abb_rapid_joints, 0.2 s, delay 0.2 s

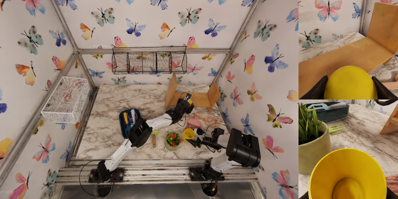R joints -27 89 19 -11 -71 -85, 228 -239 57, 47 82 -32, 87 -48 6, 71. L joints -55 147 123 7 -20 -7, 446 -246 154, 78 -55 -28, -58 -82 0, 72. Camera -110 51 902, 62 -1 -79, -1 -100 0
T_ROB_R: MoveAbsJ [-26.6,89.4,19.3,-10.8,-70.9,-85.0], vmax, fine, tool0;
T_ROB_R: g_MoveTo 70.9;
T_ROB_L: MoveAbsJ [-55.3,146.6,122.5,7.3,-19.6,-6.5], vmax, fine, tool0;
T_ROB_L: g_MoveTo 72.0;

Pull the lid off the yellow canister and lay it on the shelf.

T_ROB_R: MoveAbsJ [-27.1,91.2,19.7,-13.3,-72.2,-85.3], vmax, fine, tool0;
T_ROB_R: g_MoveTo 29.7;
T_ROB_L: MoveAbsJ [-52.6,158.2,139.1,1.1,-19.2,-6.2], vmax, fine, tool0;
T_ROB_L: g_MoveTo 31.0;
